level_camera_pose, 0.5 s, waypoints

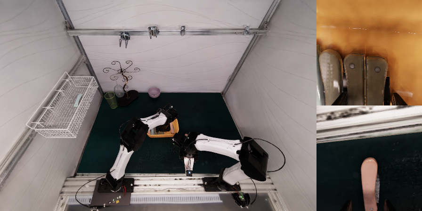R 185 826 252, 8 99 -7, -99 9 14, 37. L 24 859 481, -13 96 24, 99 10 12, 52. Camera 879, 0 77 64, 100 0 0
R546706313508599493401509514037 L506715370487596524599510512052

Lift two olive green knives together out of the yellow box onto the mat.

R546706313508599493401509514038 L506717370488597523599510512041
